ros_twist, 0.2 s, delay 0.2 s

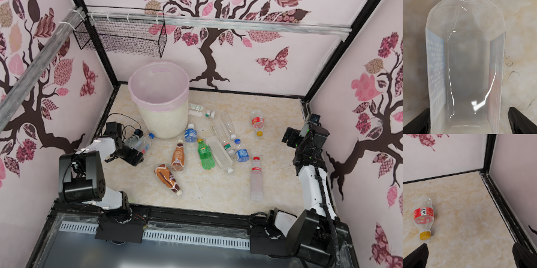R 349 -397 208, 84 -22 -49, -25 -97 0, 89. L 265 329 29, 28 -16 -95, -45 -89 2, 82. Camera -156 -14 935, 54 3 -84, 9 -100 2

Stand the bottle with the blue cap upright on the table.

right_twist: {linear: {x: 0.000, y: 0.000, z: 0.000}, angular: {x: 0.00, y: 0.00, z: 0.00}}
right_gripper: {position: 0.089}
left_twist: {linear: {x: -0.004, y: 0.000, z: 0.002}, angular: {x: -0.03, y: -0.01, z: 0.02}}
left_gripper: {position: 0.055}
